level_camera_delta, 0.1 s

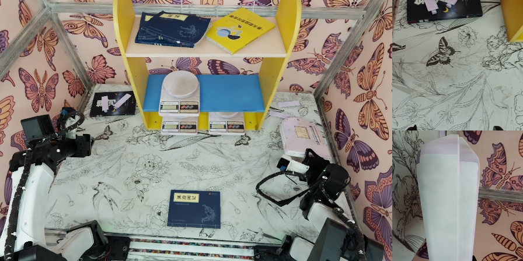R 396 726 399, 17 29 94, 7 -96 29, 20. L -378 648 410, 4 72 69, 100 0 -5, 60. Camera 848, 0 82 57, 100 1 0

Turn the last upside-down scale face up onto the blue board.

R482495483505493533480 L500500500500500500501
